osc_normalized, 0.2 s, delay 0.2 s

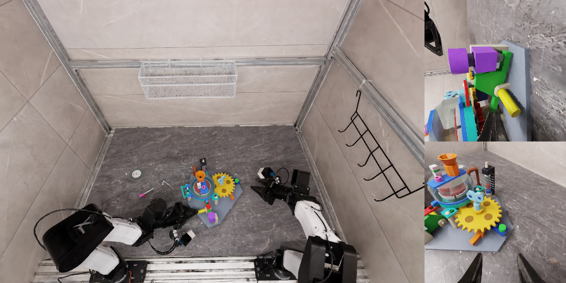R 286 -233 137, 54 73 -42, 80 -59 1, 39. L 203 27 59, 34 -85 -40, -20 35 -91, 0. Camera -104 -50 896, 64 0 -77, -2 -100 -1

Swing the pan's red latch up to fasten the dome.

[0.000, 0.000, 0.000, 0.000, 0.000, 0.000, 0.12, 0.001, -0.011, -0.009, 0.001, 0.005, 0.000, 1.00]
